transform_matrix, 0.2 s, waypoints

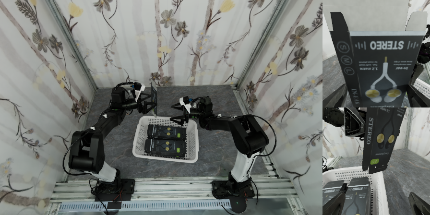R 353 1 180, 9 99 -9, 99 -10 -13, 94. L 384 121 254, 39 -90 -17, -87 -43 25, 89. Camera -155 44 883, 61 3 -79, 2 -100 -2
right matrix: 0.134 0.987 0.086 0.353 0.076 -0.097 0.992 0.001 0.988 -0.126 -0.088 0.180; gripper: 0.094
left matrix: 0.296 -0.870 0.395 0.384 -0.047 -0.426 -0.903 0.121 0.954 0.249 -0.168 0.254; gripper: 0.089

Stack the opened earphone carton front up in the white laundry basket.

right matrix: 0.079 0.997 0.027 0.358 -0.032 -0.025 0.999 -0.002 0.996 -0.079 0.030 0.198; gripper: 0.095
left matrix: 0.130 -0.947 0.295 0.378 0.030 -0.293 -0.956 0.094 0.991 0.133 -0.009 0.273; gripper: 0.087
